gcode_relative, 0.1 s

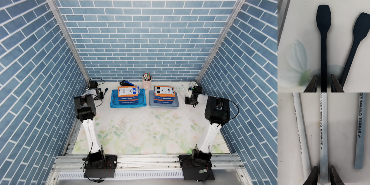R 480 -400 14, 49 -3 -87, -7 -100 0, 22. L 539 432 14, 48 11 -87, 20 -98 -1, 21. Camera -131 69 876, 64 -1 -76, -1 -100 1

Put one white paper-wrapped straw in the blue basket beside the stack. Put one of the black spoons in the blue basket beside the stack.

T1 G91 G1 X0.0 Y0.0 Z0.0 A0.0 B0.0 C0.0 S14.0
T2 G91 G1 X0.0 Y0.0 Z0.0 A0.0 B0.0 C0.0 S14.0
